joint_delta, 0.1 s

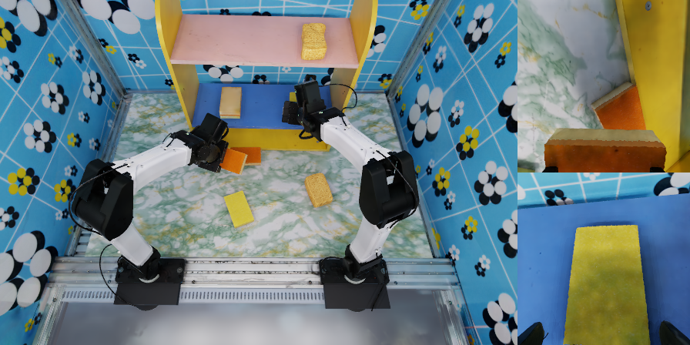R joints 22 102 80 -21 14 21, 476 -157 187, 75 4 -66, -5 -99 -11, 87. L joints -31 96 66 -33 -7 -100, 351 111 103, 44 -14 -89, 83 -30 46, 56. Camera -151 -25 899, 49 1 -87, 0 -100 0

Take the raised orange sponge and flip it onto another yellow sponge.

R495319363620368703506 L508356344843637510486
